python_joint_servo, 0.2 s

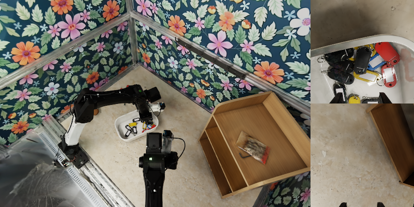R joints 42 83 76 -63 30 6, 292 -155 214, 55 -17 -82, 38 -82 43, 33. L joints -23 122 105 -64 2 11, 413 127 91, 12 -8 -99, -57 -82 0, 35. Camera 60 -259 1010, 41 37 -83, 67 -74 0
right.servo_j([0.736, 1.440, 1.334, -1.094, 0.520, 0.098])
right.gripper.move(0.033)
left.servo_j([-0.403, 2.137, 1.833, -1.119, 0.031, 0.200])
left.gripper.move(0.035)

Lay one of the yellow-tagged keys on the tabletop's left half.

right.gripper.move(0.034)
left.servo_j([-0.403, 2.147, 1.801, -1.076, 0.034, 0.201])
left.gripper.move(0.034)
